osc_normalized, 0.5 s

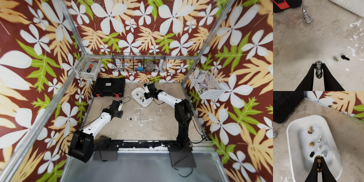R 464 -43 114, 54 30 -78, 48 -88 0, 11. L 264 220 85, 43 -14 -89, -30 -95 0, 24. Camera -116 66 895, 63 -1 -78, 0 -100 1

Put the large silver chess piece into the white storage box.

[0.358, 0.252, -0.071, 0.064, -0.117, 0.031, 1.00, 0.000, 0.000, 0.000, 0.001, 0.003, 0.000, 1.00]
